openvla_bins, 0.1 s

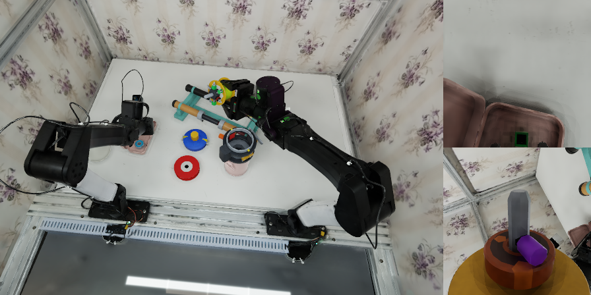R 7 -173 743, -69 -47 55, -6 79 61, 60. L -312 -98 966, -4 -24 97, 100 -2 4, 24. Camera 839, 2 -50 -87

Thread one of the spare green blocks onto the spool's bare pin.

128 128 128 128 128 128 148 128 130 131 129 128 128 74
